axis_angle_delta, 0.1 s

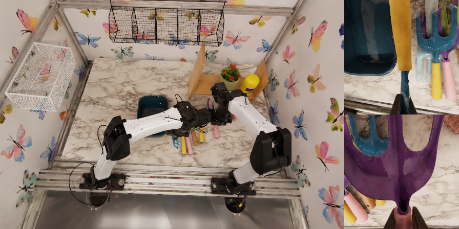R 272 -222 111, 5 0 -100, -1 -100 0, 20. L 211 -18 138, 24 21 -95, -4 -97 -23, 8. Camera -126 -6 914, 48 0 -88, 3 -100 2

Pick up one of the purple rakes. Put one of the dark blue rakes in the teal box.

right position: 0.1 0.0 0.2; rotation: 0.23 -0.95 -0.20 0.6; gripper: 1.4
left position: 0.0 0.0 -0.1; rotation: 0.88 0.47 -0.04 0.2; gripper: 0.1
